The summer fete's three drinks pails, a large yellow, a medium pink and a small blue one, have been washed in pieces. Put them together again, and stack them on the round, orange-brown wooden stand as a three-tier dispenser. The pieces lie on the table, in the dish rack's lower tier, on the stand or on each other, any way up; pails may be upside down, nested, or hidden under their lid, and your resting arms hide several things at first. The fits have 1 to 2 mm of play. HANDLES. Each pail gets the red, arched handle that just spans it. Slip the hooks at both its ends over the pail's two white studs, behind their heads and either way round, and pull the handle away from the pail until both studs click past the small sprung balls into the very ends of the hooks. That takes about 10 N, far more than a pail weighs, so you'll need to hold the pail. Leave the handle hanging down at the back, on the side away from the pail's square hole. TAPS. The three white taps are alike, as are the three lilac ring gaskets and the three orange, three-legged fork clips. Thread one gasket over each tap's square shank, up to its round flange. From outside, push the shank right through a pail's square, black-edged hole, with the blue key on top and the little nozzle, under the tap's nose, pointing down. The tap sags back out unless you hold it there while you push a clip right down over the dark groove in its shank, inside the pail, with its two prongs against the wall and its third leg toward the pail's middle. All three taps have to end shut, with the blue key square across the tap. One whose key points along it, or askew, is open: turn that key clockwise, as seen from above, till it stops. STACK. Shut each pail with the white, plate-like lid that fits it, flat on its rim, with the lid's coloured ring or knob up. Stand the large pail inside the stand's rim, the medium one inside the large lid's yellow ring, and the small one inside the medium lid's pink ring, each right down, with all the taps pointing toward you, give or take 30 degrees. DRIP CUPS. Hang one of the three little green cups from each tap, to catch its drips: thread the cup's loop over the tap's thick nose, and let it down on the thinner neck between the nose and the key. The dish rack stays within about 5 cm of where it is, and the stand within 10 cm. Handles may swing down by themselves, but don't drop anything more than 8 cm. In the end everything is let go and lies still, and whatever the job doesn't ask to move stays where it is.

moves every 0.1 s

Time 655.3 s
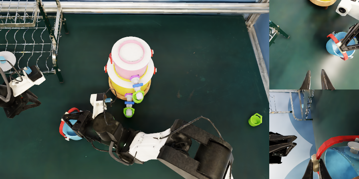C565 R454694316412526540524597489012 L435684325551583523554490416019

R501502499502504501490
R502502499502506501490
R503501500502507501490
R502501499502506501490
R501501498501504501490
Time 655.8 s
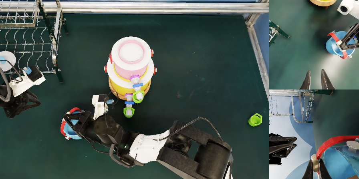C565 R455694317414525544523597490012 L435684325551583523554490416019

R500500497501504501490
R498500494501504501490
R498500494501503501490
R498500495
R501498496499498502490
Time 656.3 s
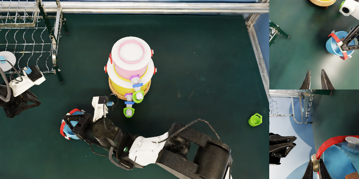C565 R455694316415526546524597490012 L435684325551583523554490416019

R503497495498494502490
R504496493498491503490
R504494493498489503490
R504494496499491503490
R504494497499492503490
